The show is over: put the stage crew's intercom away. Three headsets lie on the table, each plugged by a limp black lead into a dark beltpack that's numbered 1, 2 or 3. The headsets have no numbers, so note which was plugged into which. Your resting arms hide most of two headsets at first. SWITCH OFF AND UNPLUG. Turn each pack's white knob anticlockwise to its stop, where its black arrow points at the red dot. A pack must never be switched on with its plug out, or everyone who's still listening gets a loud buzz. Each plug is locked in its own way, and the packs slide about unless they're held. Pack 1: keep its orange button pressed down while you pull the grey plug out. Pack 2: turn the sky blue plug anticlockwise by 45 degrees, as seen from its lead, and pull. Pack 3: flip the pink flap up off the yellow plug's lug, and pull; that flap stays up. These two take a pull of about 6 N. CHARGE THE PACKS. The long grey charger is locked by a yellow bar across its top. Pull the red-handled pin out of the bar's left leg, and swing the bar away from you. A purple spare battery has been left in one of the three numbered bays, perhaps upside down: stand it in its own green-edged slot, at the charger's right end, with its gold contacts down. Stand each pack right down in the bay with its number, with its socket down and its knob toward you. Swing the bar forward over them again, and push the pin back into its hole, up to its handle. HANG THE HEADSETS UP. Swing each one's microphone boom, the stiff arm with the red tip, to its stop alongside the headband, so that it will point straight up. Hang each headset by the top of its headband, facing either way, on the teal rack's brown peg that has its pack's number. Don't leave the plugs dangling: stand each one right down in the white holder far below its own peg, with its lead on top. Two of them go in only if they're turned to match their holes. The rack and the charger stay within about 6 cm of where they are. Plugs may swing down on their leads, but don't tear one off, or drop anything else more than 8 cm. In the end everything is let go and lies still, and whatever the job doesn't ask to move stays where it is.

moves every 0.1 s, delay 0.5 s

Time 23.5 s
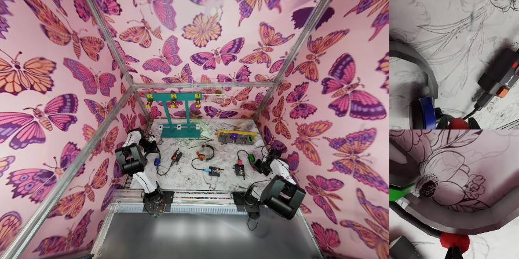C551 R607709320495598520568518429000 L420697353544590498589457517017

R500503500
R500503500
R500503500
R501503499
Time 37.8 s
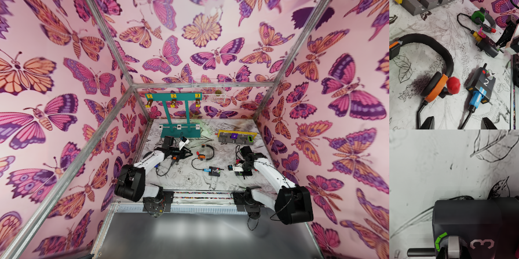C551 R580708312501600502503498600022 L489684343590543511533451420040

R498499503
R498499503
R498499503
R498484505500500502500
R500470506
R500465506500501501500
R503470514494503501500
R505479520487504501500
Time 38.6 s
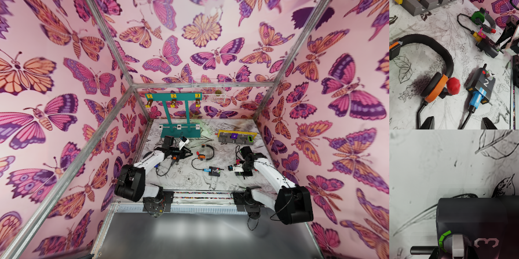C551 R580708312500600501503499600023 L489683343590543511533451420040

R506486521487504501500
R505492525486504502500
R505492525485505502500
R504492526487504502500
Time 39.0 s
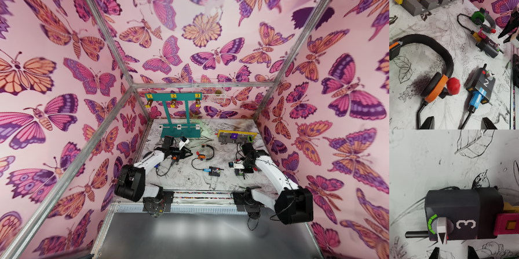C551 R579699316499600504505496600023 L489683343590543511533451420040

R505494528486504502500
R505493526484505502500
R505493523485505502500
R503496509487525497500
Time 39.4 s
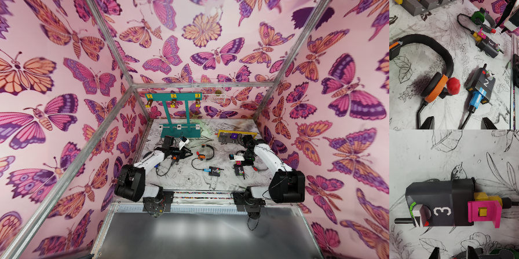C551 R582696327497600491512509599023 L489684343590543511533451420040

R501497492488545491500
R500496488489561487500
R500497492490569484500
R501498494492566484500 L510506501500501497500
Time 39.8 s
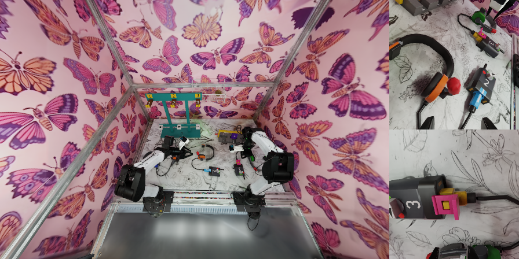C551 R584694341495598482517519597023 L489684343590543511534451420040

R501498496493558485500 L519510503500501494500
R501498496493548488500 L523515503500501493500
R501498496494539490500 L520520503497500493500
R501498497495528493500 L513515503498499494500
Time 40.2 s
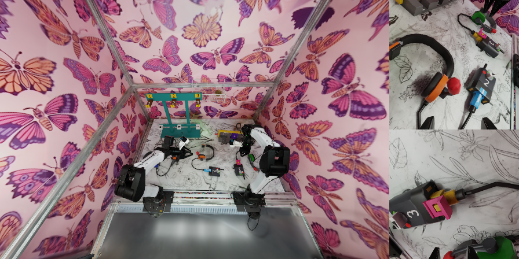C551 R584694340494597477560523577023 L489684343590543511534451420040

R501499498496526493500 L511510504499499496500
R501499498496525494500 L510509503499499497500
R502499498496524494500 L510511502
R502499498496522494500 L508514501497499500500
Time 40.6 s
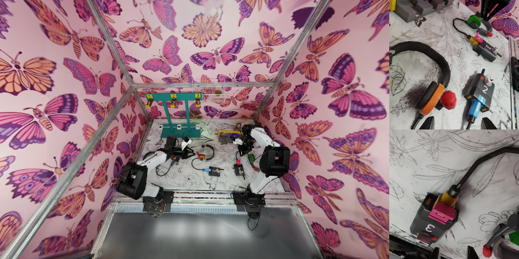C551 R583694340494597475592515536023 L495686343592538510529450418040

R502499498496521494500 L507515501497498500500
R502499498496521494500 L507515501497498501500
R502499498496520494500 L506516500497498501500
R502499498497515496500 L503515500497498501500
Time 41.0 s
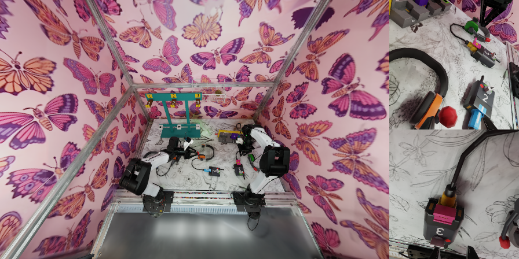C551 R583694340493597475599510513023 L499686345594534510527450418040

R502499498497509497500 L500515499497499501500
R502499499497505498500 L498514499497499501500
R502499499498502499500 L498515498497499501500
R502499499 L498514497496499501500
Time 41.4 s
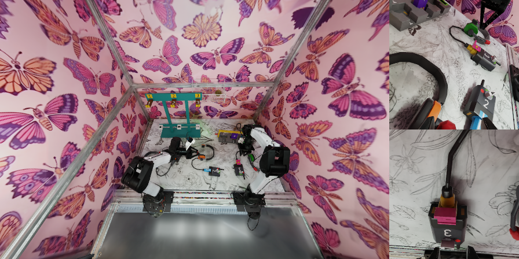C551 R583694340493597475600505493023 L502686345594533510527450418040

R502499499 L498515497496499502500
R502499499 L498513497496499502500
R502500499 L498507499
R502501499 L499503499
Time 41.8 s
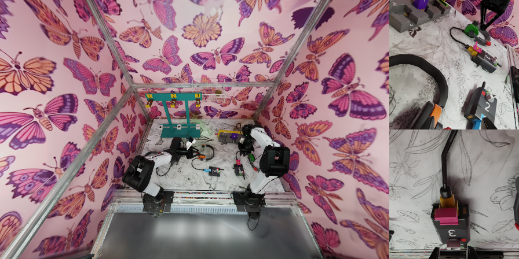C551 R583694340493596475599503485023 L503686346594533511527451417040

hold
hold
hold
hold
